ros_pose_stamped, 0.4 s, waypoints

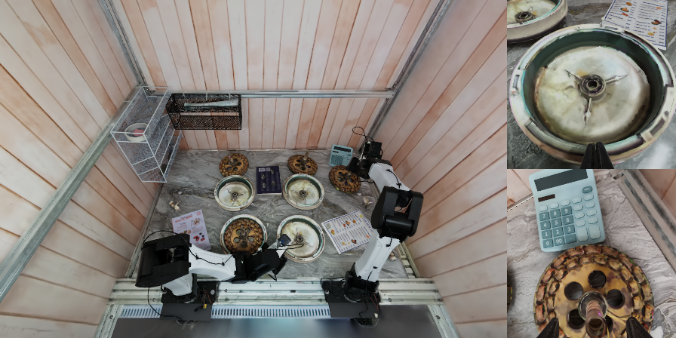R 500 -434 127, 59 -14 -79, -46 -87 -19, 50. L 132 -59 80, 53 -67 -52, -78 -62 1, 0. Camera -138 49 907, 64 1 -77, 0 -100 -2
right_pose: {position: {x: 0.5002, y: -0.4337, z: 0.1270}, orientation: {x: -0.912, y: 0.254, z: -0.321, w: 0.012}}
right_gripper: {position: 0.0495}
left_pose: {position: {x: 0.1325, y: -0.0587, z: 0.0800}, orientation: {x: 0.787, y: -0.376, z: 0.440, w: 0.216}}
left_gripper: {position: 0.0000}

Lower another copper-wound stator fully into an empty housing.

right_pose: {position: {x: 0.5085, y: -0.4340, z: 0.0954}, orientation: {x: -0.917, y: 0.251, z: -0.309, w: 0.015}}
right_gripper: {position: 0.0502}
left_pose: {position: {x: 0.1334, y: -0.0583, z: 0.0712}, orientation: {x: 0.787, y: -0.377, z: 0.440, w: 0.211}}
